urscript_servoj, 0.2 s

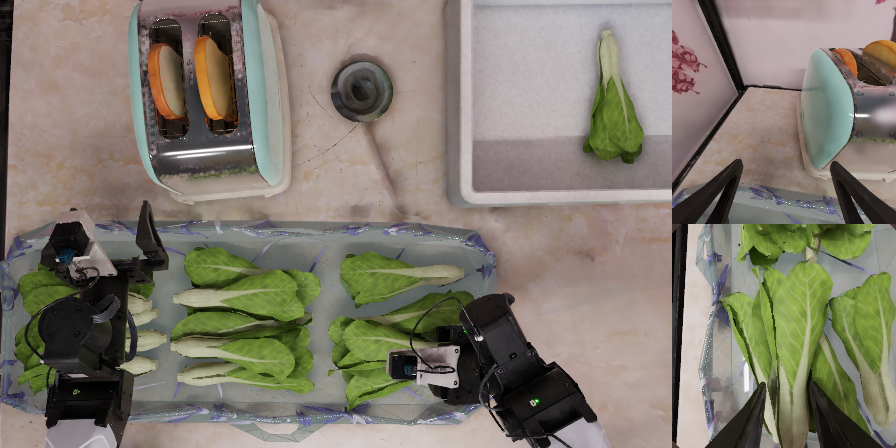R joints 29 86 46 -34 -26 -54, 219 -96 58, 1 50 -86, 100 -5 -2, 46. L joints 2 82 32 28 -3 -3, 410 328 145, 93 9 -36, 10 -99 2, 94. Camera 366 10 953, 4 3 -100, 0 -100 -3
servoj([0.5135, 1.5016, 0.8104, -0.5975, -0.4522, -0.9409]) # right
rq_move(129) # right
servoj([0.0290, 1.4298, 0.5547, 0.4948, -0.0457, -0.0520]) # left
rq_move(0) # left

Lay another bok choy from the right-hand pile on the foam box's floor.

servoj([0.5484, 1.5815, 0.7885, -0.4572, -0.4181, -0.8904]) # right
rq_move(132) # right
